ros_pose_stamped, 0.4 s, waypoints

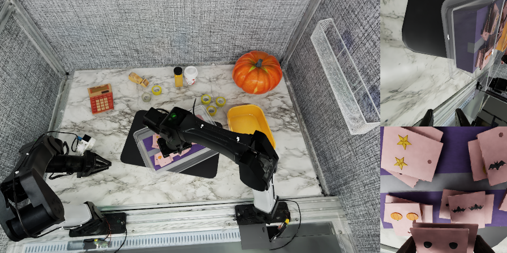R 236 10 118, 11 5 -99, 35 -94 -1, 55. L 194 266 101, 12 -76 -64, 12 -63 77, 24. Camera -87 -25 889, 47 -3 -88, -6 -100 0
right_pose: {position: {x: 0.2358, y: 0.0102, z: 0.1183}, orientation: {x: -0.982, y: -0.178, z: -0.057, w: 0.014}}
right_gripper: {position: 0.0551}
left_pose: {position: {x: 0.1939, y: 0.2662, z: 0.1010}, orientation: {x: 0.902, y: 0.078, z: 0.029, w: 0.423}}
left_gripper: {position: 0.0239}

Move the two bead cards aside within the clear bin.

right_pose: {position: {x: 0.2123, y: 0.0494, z: 0.1163}, orientation: {x: -0.986, y: -0.157, z: -0.053, w: 0.007}}
right_gripper: {position: 0.0497}
left_pose: {position: {x: 0.1938, y: 0.2662, z: 0.1010}, orientation: {x: 0.902, y: 0.078, z: 0.028, w: 0.423}}
left_gripper: {position: 0.0248}
